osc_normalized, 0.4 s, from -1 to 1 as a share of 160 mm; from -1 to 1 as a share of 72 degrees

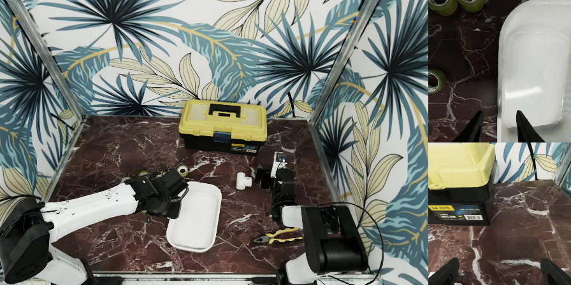R 391 -300 98, 92 -4 -39, -6 -100 -4, 90. L 224 66 92, 26 -12 -96, -15 -98 9, 40. Camera -115 -58 883, 62 -2 -78, 0 -100 3

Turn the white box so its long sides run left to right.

[0.000, 0.000, 0.000, 0.000, 0.000, 0.000, -1.00, 0.089, -0.060, -0.158, -0.022, -0.020, -0.001, 0.36]
